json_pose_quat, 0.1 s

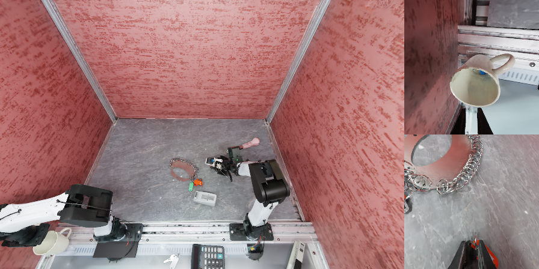R 334 -137 33, 34 67 -66, 94 -18 30, 15. L -40 542 161, -5 23 -97, 6 -97 -23, 12. Camera -125 -58 894, 63 -2 -78, -1 -100 2
{"right": {"position": [0.334, -0.137, 0.033], "rotation": [0.141, -0.663, -0.623, -0.390], "gripper": 0.015}, "left": {"position": [-0.040, 0.542, 0.161], "rotation": [0.116, -0.992, -0.032, 0.021], "gripper": 0.012}}

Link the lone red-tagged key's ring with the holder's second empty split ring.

{"right": {"position": [0.341, -0.137, 0.026], "rotation": [0.132, -0.673, -0.618, -0.383], "gripper": 0.014}, "left": {"position": [-0.038, 0.539, 0.176], "rotation": [0.117, -0.992, -0.032, 0.021], "gripper": 0.011}}
